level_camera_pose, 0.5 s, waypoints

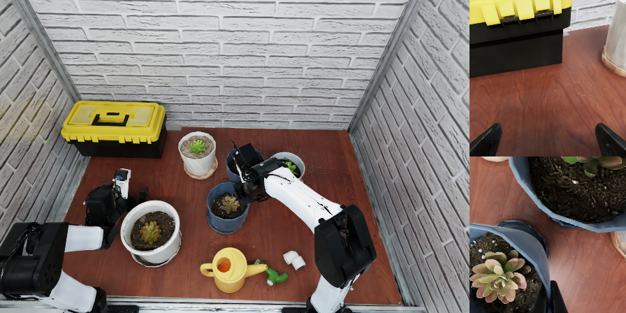R 50 778 447, -13 95 29, 95 3 32, 4. L -350 818 501, 9 41 91, 98 11 -15, 95. Camera 896, 1 79 62, 100 -1 0
R513694362487595529595503532004 L412705375509541591598511485095

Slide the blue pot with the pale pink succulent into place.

R517694359484594529594505534000 L412704375
